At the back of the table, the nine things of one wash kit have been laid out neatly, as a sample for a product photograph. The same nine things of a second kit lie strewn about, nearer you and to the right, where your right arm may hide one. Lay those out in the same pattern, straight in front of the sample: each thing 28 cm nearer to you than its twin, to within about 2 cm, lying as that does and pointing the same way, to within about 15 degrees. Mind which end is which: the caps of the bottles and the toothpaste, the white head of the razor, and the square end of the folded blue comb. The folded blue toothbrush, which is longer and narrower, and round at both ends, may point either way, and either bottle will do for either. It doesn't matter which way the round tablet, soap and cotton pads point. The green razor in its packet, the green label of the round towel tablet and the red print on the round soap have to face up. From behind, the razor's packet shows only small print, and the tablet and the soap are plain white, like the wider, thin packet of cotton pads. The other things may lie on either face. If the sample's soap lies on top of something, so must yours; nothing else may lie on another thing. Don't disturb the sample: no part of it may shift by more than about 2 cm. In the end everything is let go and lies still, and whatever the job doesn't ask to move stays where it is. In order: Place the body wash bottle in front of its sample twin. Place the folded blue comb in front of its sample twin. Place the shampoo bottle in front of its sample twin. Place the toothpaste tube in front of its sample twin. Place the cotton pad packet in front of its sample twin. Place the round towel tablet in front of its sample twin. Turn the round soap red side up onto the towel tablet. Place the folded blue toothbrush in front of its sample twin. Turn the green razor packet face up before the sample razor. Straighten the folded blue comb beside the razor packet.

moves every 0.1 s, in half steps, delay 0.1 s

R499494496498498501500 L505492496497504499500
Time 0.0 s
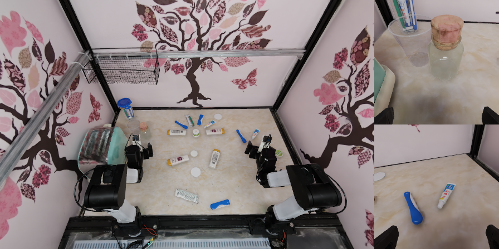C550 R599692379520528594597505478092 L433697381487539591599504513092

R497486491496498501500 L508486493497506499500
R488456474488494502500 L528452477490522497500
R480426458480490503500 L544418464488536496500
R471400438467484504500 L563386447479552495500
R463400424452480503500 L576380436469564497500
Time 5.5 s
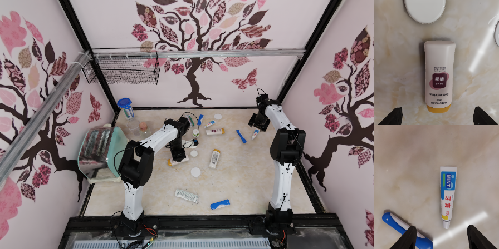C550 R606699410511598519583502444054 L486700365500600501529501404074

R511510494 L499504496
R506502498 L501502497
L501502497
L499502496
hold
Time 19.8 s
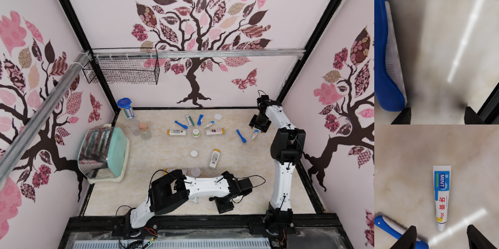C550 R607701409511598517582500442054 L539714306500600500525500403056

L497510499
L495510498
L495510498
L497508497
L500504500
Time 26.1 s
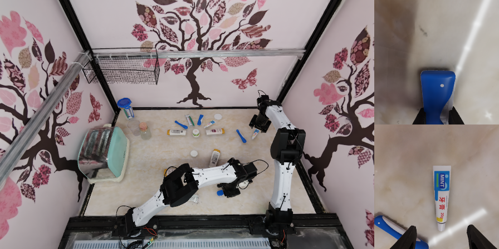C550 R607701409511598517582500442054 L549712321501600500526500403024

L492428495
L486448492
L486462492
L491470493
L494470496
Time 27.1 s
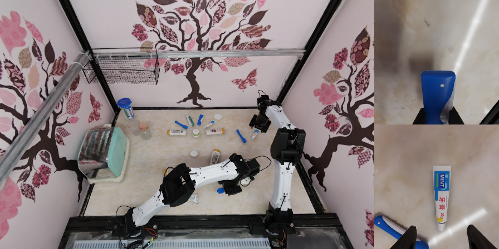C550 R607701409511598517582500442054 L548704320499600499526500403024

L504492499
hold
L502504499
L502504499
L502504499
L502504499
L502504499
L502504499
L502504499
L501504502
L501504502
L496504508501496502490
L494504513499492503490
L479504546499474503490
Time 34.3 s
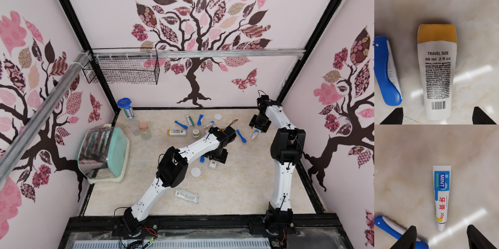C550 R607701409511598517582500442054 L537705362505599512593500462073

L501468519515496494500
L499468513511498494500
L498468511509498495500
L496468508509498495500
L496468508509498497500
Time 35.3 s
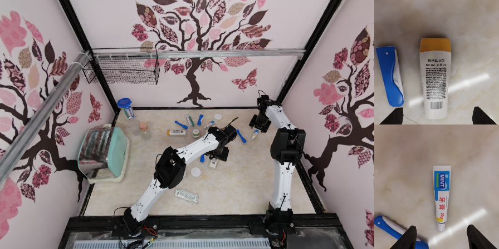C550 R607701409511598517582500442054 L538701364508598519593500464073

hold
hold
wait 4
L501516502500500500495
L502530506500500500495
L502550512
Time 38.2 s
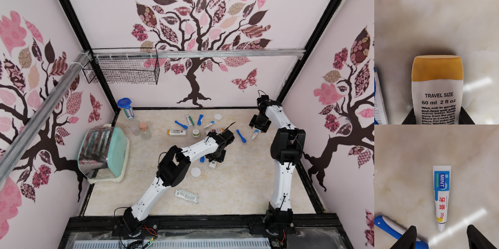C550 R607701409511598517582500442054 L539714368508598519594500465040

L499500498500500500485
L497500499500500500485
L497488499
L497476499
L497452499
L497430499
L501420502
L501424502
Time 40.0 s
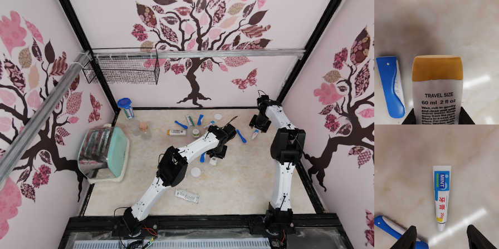C550 R607701409511598517582500442054 L538703368507598519594500465040

L502488499
L503490501
L503488501
L503490501
L503490501
L502490499
L502492499
L500492500
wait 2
L500506500
L500508500
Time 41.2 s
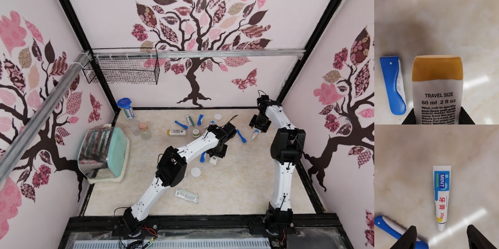C550 R607701409511598517582500442054 L538701368508598520594499465040

L500506500
L500506500
L500506500
L500506500
L500506500
L500506496499506503490
L504506492499512503490
L510506475499536503490
L516504458499558503490
L525502435501586502490
L537490422501608497490
L548482416502622493490
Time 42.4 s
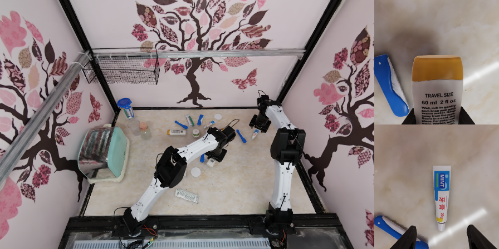C550 R607701409511598517582500442054 L537704362507599515581503441040

L552482417501626491490
L544496428501614491490
L536510436500600494490
L525526452500572494490
L522532468500548494490
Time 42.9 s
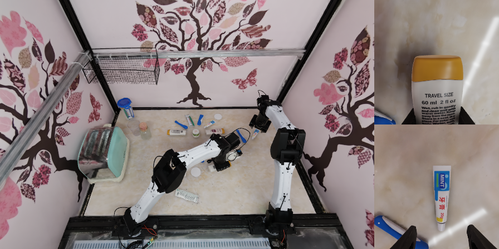C550 R607701409511598517582500442054 L543704350516599506527502404040

L518538480499528492490
L519536487498516490490
L517536489497510492490
L517532489497506492490
L518524491497506492490
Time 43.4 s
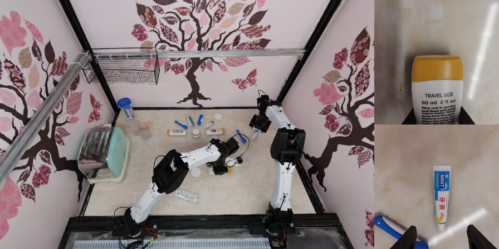C550 R607701409511598517582500442054 L544711348517598505513502401040

L513526489494504496490
L512522485494504496490
L510520486494504496490
L509520484492504496490
L507518485493504498490
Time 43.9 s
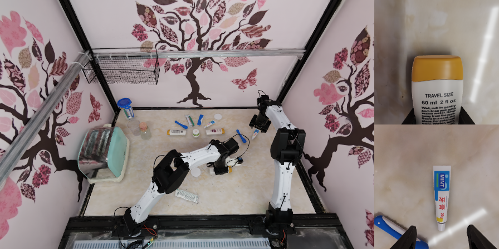C550 R607701409511598517582500442054 L545712348519598506513503401040

L509516484493504498490
L506516487493504498490
L504516488
L501516491
L498514494
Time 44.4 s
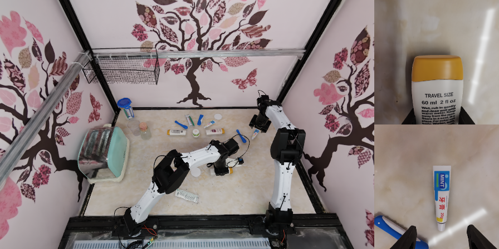C550 R607701409511598517582500442054 L546712347521598503511501401040

L497512497
L497508499
hold
hold
hold
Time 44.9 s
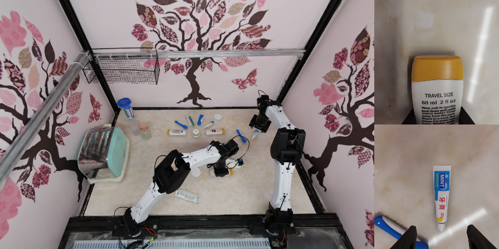C550 R607701409511598517582500442054 L546714346521598502511499401040

hold
L501498502502498499514
L501498502502498499511
L501498502502498499508
hold
hold
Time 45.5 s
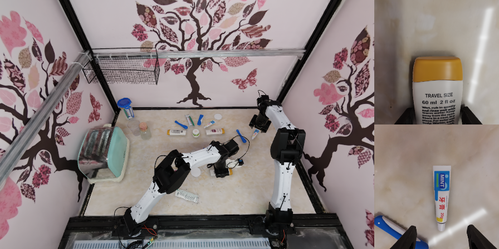C550 R607701409511598517582500442054 L546714346521598502511500401051

hold
R503516501 L498480501
R504530505 L498462501
R507554508499502498500 L498436501
R509572512 L498412501
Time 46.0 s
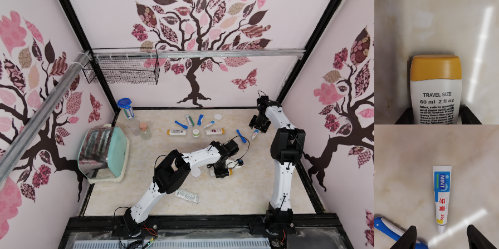C550 R607702409511598517582501442054 L546714346520598501511499401051

R511578513 L499414503
R513574512 L494426500
R513552512 L469444497501492502523
R513534512 L450452497503486501523
R512522508 L409452495502470499513
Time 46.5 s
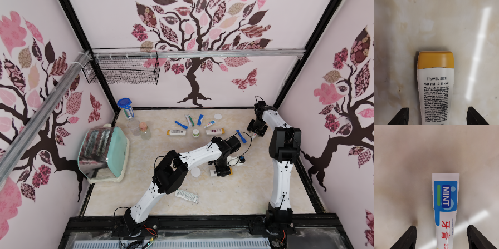C550 R608714410511598516582500442054 L545706345519598501512499401067

R510518503 L375452497504456499500
R508518499 L354450509507444495500
R509518495 L351450517509438495500
R509518495 L352454516511436494500
R509518495 L353462512509436495500
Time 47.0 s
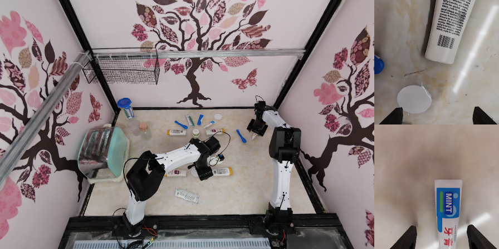C550 R608714412511598518582501442054 L517701341514599504539498408073

R507516495 L349466507508436497500
R505510496 L346466505506438498500
R505510496 L344468504506438500500
R503510497 L340472499504438500500
R503510497 L353478495501446502500
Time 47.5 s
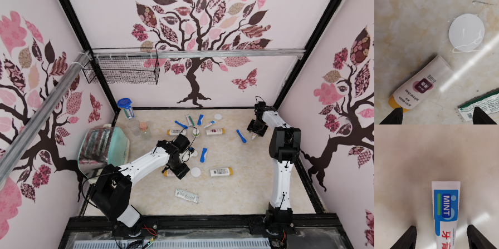C550 R609715412512598518581501442054 L486696342513598512573499431073

R502510495 L369480491499454503500
R502510495 L413486489497470503500
R502510495 L446490486497482503500
R502508495 L474494488499494503500
R502508495 L483494489
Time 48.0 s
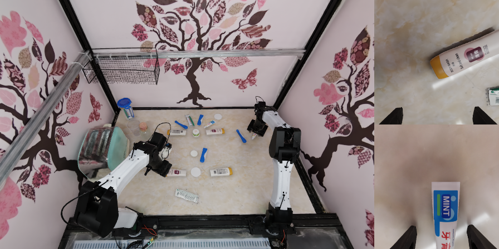C550 R609715412512598518582500442054 L466694342509598515588499452073

R500508496 L486494492
R500508496 L490492495
R500508496 L490492495
R500508496 L490492495
R500508496 L490492495
R502508495 L492496496
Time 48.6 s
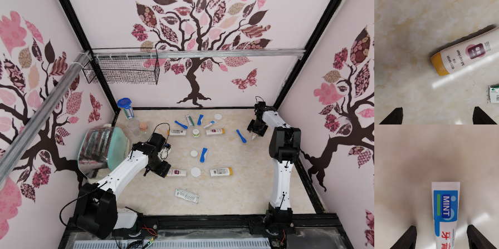C550 R609715412512598518582500442054 L465694341509598515588499453073

R502508495 L495500498
R500508496 L497500499
R500508496 L500500500
R500508496
R500508496
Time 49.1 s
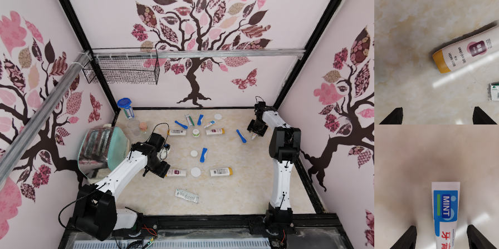C550 R609715412512598518582500442054 L465693340508599515588499453073

R500508496
R502506495
R500502496
R500502496496502501460
R500502496496502501460
R498502494496502501472
R493502494496500501488
R493502494496500501488
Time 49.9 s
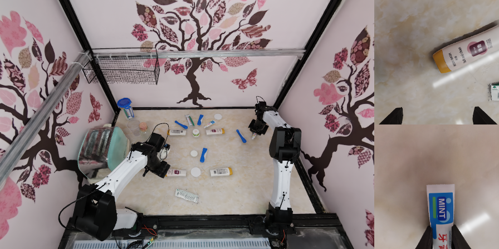C550 R610715412513598518581500442019 L464693340508599515588500453073

R493502494496500501488
R494490496
R495476498
R496454495
R494430496
R495418498
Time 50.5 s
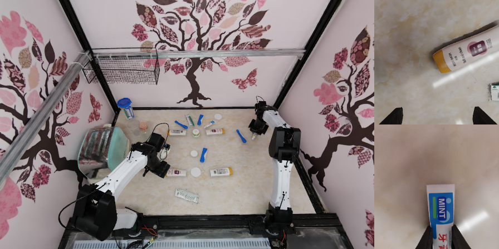C550 R610714411512598515581498442019 L464693340508599515588500453073

R496410506507500502490
R497424510511500500490
R497442510509500501490
R498450511511500500490
R497450516513500501490
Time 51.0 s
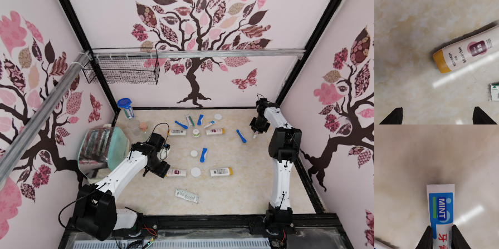C550 R609709409512599511581496442019 L464693340508599515588500453073

R498454518515500501490
R497454520515500501490
R496454518515500501490
R498456518513500501490
R497460516513500500490
R499464513511500500490
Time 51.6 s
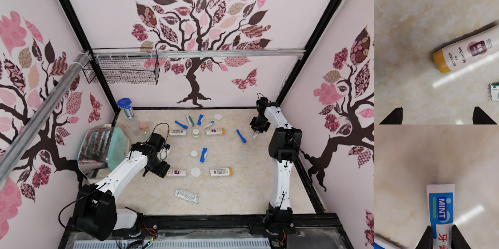C550 R609707410512599512581497442019 L464693340508599515588500453073

R498474507508500499490
R498486505
hold
R499510498
R499512498
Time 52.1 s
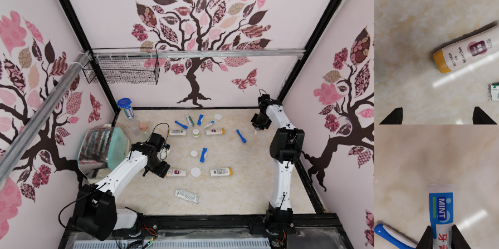C550 R609701411512598517581500442019 L464693340508599515588500453073

R499512498
R499510496
R499510496
R499510496
R500510496
R500510496
R500510496
R501510497
R501508497
R502508499
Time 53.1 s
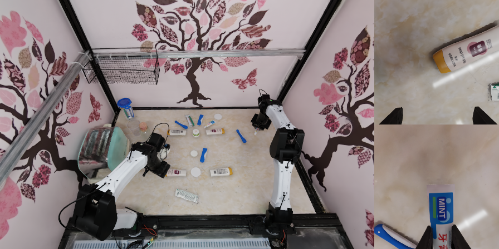C550 R609702411512598517581500441019 L465693340508599515588500453073

R499506498
R493506494
R486506490
R459504468498506501490
R428492456502508499490
R394474439506510500490
R376452441515512499490
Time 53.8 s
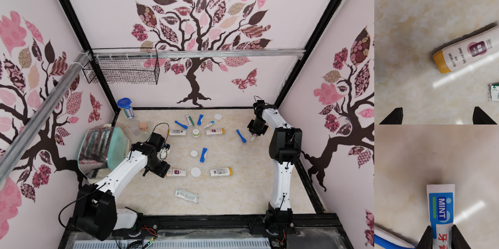C550 R602709403511599508580496440019 L465693340508599515588500453073

R373446440518516498490
R377454437518522498490
R378466430514524497490
R381474425512526498490
R381474425510526498490
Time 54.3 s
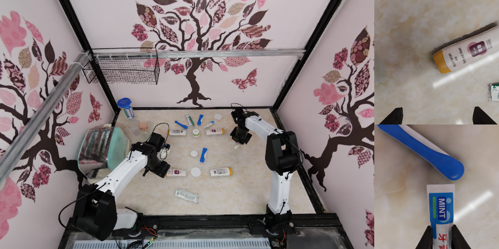C550 R574705386512599511577497437019 L465693340508599515588500453073

R382474422510526498490
R384474421510528498490
R387476418508528499490
R408486425506526498490
R430494436503524497490
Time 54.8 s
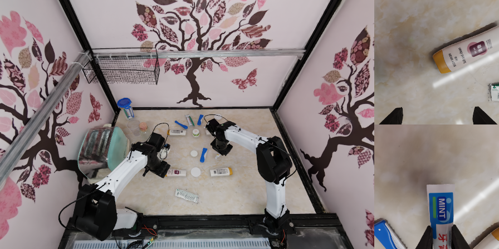C550 R545705370512598513572500430019 L465693340508599515588500453073

R464508460503520497490
R491522480502516495490
R508536493502512493490
R510544498502508493490
R509544501502504493490
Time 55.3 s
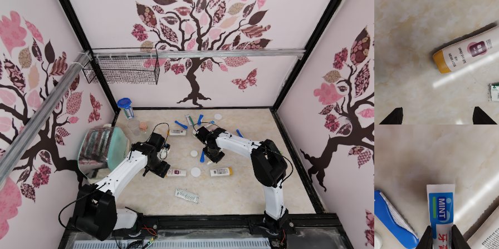C550 R537708363512598513566501425019 L465693340508599515588500453073

R510540503502502495490
R508526504
R508518504
R507510506
R510508503500500494490
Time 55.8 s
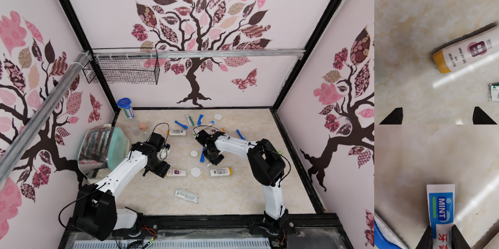C550 R537713363512598513565502424019 L465693340508599515588500453073

R511508500499500492490
R510506498499500492490
R510506498499500492490
R510502498498502494490
R508502497
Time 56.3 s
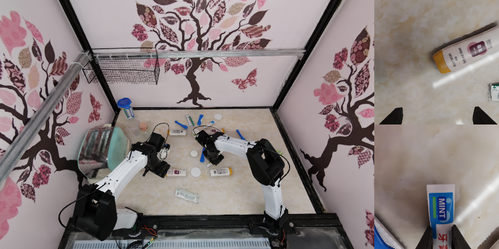C550 R537714364514598514565502424019 L465693340508599515588500453073

R506502498
R501500497
hold
hold
hold
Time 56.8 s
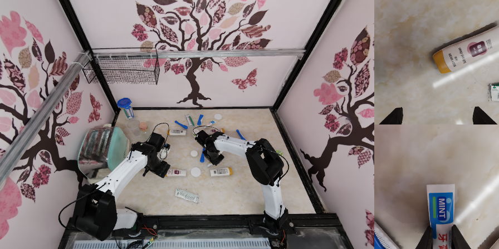C550 R538714364515598513564500424019 L465693340508599515588500453073

hold
hold
hold
R497500499501498502514
R497500499501498502511
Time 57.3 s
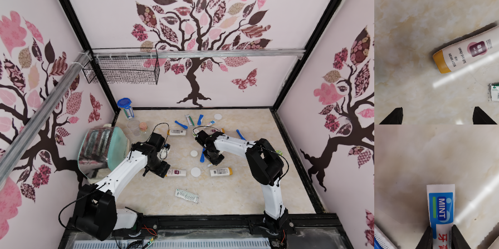C550 R538714363516598513564500423020 L465693340508599515588500453073

R497500499501500502508
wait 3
R500482500
R500464500
R501438502
R497412503
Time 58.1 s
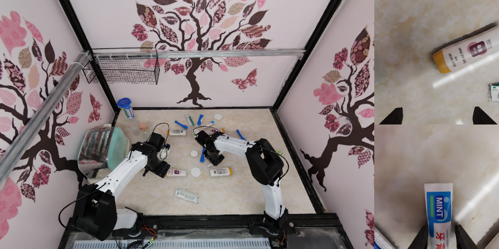C550 R539714363516598511564498423029 L465693340508599515588500453073

R494414507
R496426501
R479448484500496506540
R458462473495494510540
R412468452492490518538
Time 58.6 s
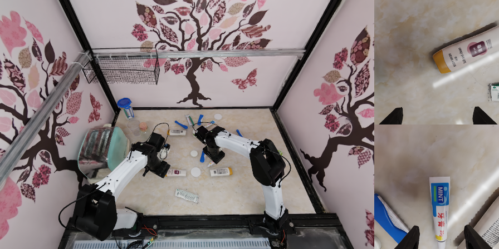C550 R537706362516598511565498424058 L465693340508599515588500453073

R376472435487488524517
R369480429483488523509
R377492428480490520500
R423500447481496513500
R455498465486500507500
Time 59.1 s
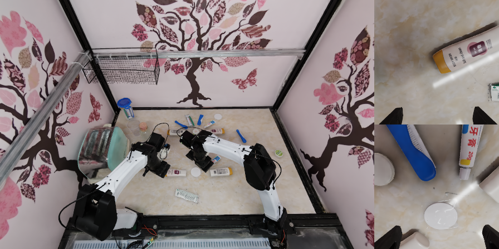C550 R514702351502600505572502431085 L465693340508599515588500453073

R481494484491502503500
R490492495
R495494498
R497494499
R498496501
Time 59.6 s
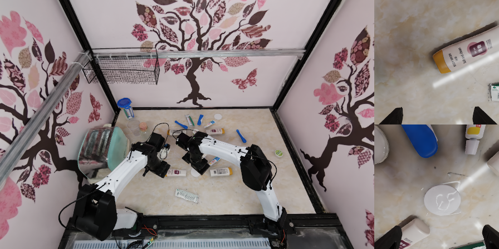C550 R511703347500600500572500431085 L465693340508599515588500453073

R496494501
R496496501
hold
hold
hold
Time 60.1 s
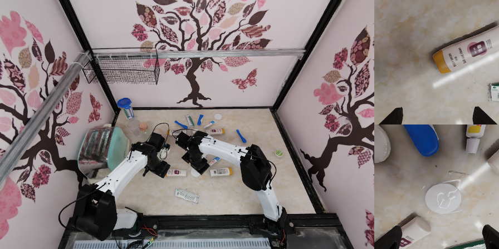C550 R510702348500600499572500431085 L465693340508599515588500453073

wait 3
R500514500
R503528501
R504550500
R508570499
R506570500
R502562506
R498542507
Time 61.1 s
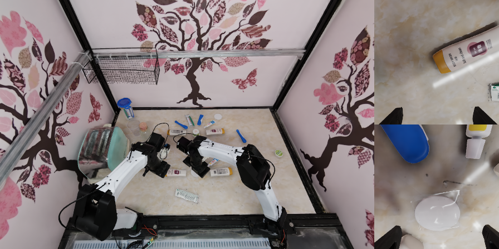C550 R512711346501600498572497431085 L465693340508599515588500453073

R499530509
R500520506
R502516506
R503514503
R506512500
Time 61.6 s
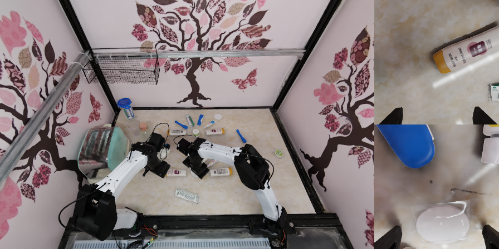C550 R511714347499600499572500431085 L465693340508599515588500453073

R506512500
R508512499
R506508500
R504508500
R504508500
R504508500
R504508500
R504508500
R504508500
R504508500
R504508500
R504508500
R506504500
R506502500
R504502500499500498460
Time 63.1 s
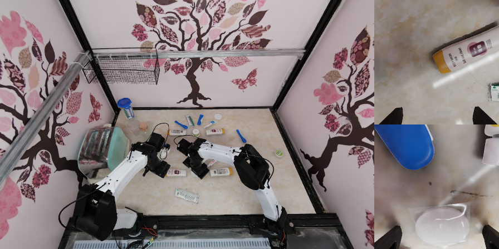C550 R511715347499600499572500431085 L465693340508599515588500453073

R504502500499500498460
R504502500499500498460
R504502499499500498481
R504502499499498498486
R504502499501500497486
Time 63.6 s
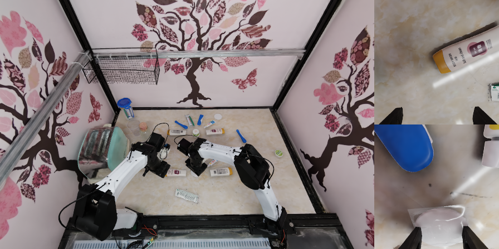C550 R511715347499600499572500430042 L465693340508599515588500453073

R504502499499500498486
R504490499
R502478499
R502456499
R502434499
R499424503
R497424503
R501440502
R501450502
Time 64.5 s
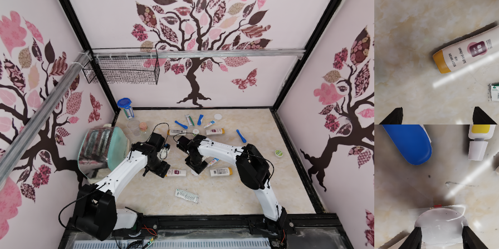C550 R512709347501600497572497430042 L465693340508599515588500453073

R499458503506500504490
R495458504506498504490
R493460505507498506490
R494460507507498506490
R494468507507500506490
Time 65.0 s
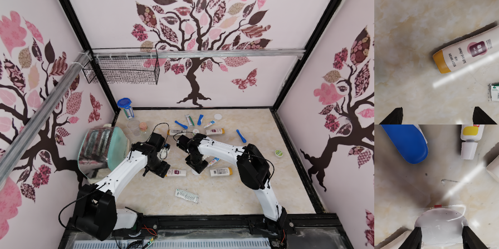C550 R512707347502600496572496430042 L465693340508599515588500453073

R497480503
R499494503
R500504500
R500506500
R500506500
R500506500
R500506500
R499506498
R500506500
R500506500
R500506500
R508504505
R515504512
R547504536
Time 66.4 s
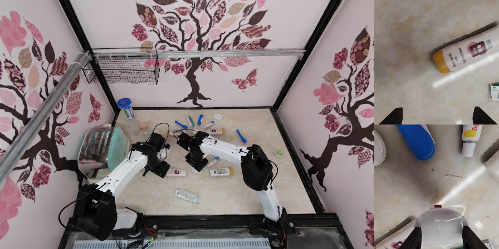C550 R512703348500600499572500430042 L465693340508599515588500453073

R579502558
R614496584
R628484598
R629478602504492505490
R628482600503488503490
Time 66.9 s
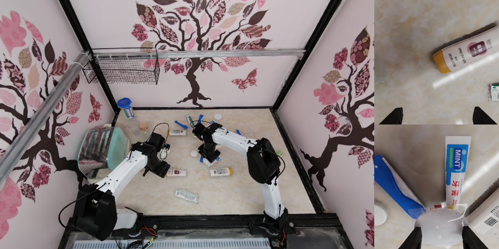C550 R531704362501600497568497426042 L465693340508599515588500453073

R615492587503486503490
R602498580503484501490
R565516555501484502490
R538538535498486501490
R514558514496488500490
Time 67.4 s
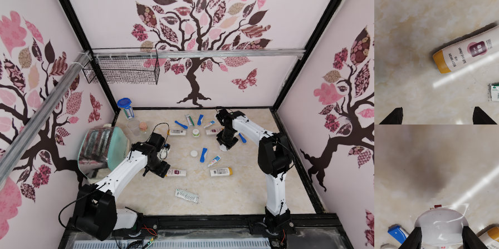C550 R554702379499600501568501427042 L465693340508599515588500453073

R498566505496490500490
R497564499496494500490
R498560501
R496546501
R496538501
